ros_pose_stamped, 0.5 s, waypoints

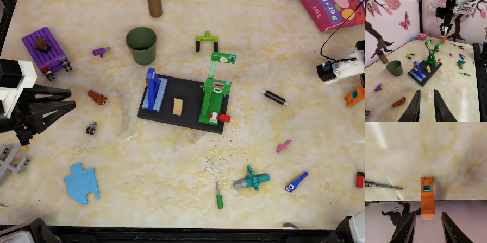R 371 -408 118, 4 -30 -95, 100 3 3, 44. L 251 230 235, 44 -84 -30, -89 -46 0, 22. Camera -2 12 712, 41 1 -91, 1 -100 -1
right_pose: {position: {x: 0.3705, y: -0.4082, z: 0.1176}, orientation: {x: 0.689, y: 0.708, z: -0.097, w: 0.120}}
right_gripper: {position: 0.0440}
left_pose: {position: {x: 0.2507, y: 0.2303, z: 0.2349}, orientation: {x: 0.690, y: -0.418, z: 0.506, w: 0.306}}
left_gripper: {position: 0.0221}

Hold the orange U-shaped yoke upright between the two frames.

right_pose: {position: {x: 0.3720, y: -0.4238, z: 0.1173}, orientation: {x: 0.685, y: 0.706, z: -0.125, w: 0.131}}
right_gripper: {position: 0.0449}
left_pose: {position: {x: 0.2512, y: 0.2304, z: 0.2351}, orientation: {x: 0.690, y: -0.412, z: 0.508, w: 0.311}}
left_gripper: {position: 0.0222}
